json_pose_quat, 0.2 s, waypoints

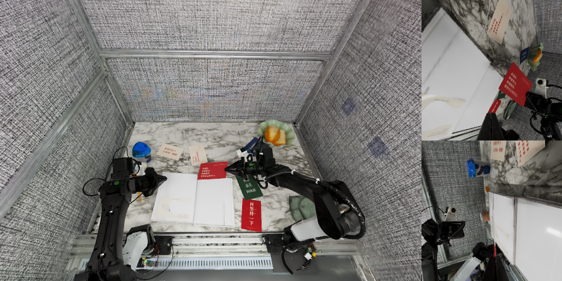R 279 -44 155, 15 92 -36, -8 -35 -93, 1. L 219 237 184, 51 -58 -64, 43 -47 77, 0. Camera -141 52 868, 64 -2 -77, -2 -100 2
{"right": {"position": [0.279, -0.044, 0.155], "rotation": [0.566, -0.820, 0.075, -0.039], "gripper": 0.001}, "left": {"position": [0.219, 0.237, 0.184], "rotation": [0.401, 0.844, 0.324, 0.145], "gripper": 0.000}}

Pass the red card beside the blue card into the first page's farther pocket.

{"right": {"position": [0.269, -0.035, 0.139], "rotation": [0.552, -0.831, 0.063, -0.027], "gripper": 0.000}, "left": {"position": [0.199, 0.254, 0.155], "rotation": [0.359, 0.890, 0.262, 0.101]}}
